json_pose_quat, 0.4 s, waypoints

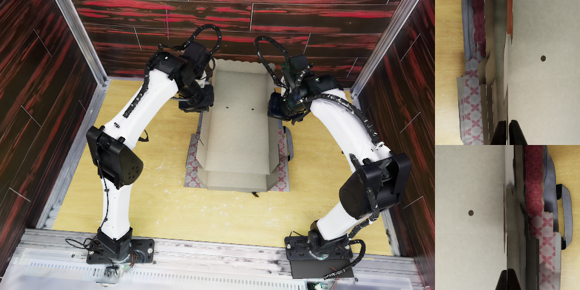R 359 -183 231, 42 20 -89, -11 -96 -26, 2. L 380 37 238, 25 -29 -93, -9 -96 27, 2. Camera -173 2 889, 54 0 -84, -2 -100 -1
{"right": {"position": [0.359, -0.183, 0.231], "rotation": [0.119, -0.968, 0.081, -0.206], "gripper": 0.002}, "left": {"position": [0.380, 0.037, 0.238], "rotation": [0.142, 0.981, -0.027, 0.131], "gripper": 0.002}}

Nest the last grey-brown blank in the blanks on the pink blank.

{"right": {"position": [0.362, -0.179, 0.204], "rotation": [0.095, -0.972, 0.071, -0.205], "gripper": 0.000}, "left": {"position": [0.380, 0.033, 0.214], "rotation": [0.092, 0.986, -0.029, 0.134], "gripper": 0.000}}
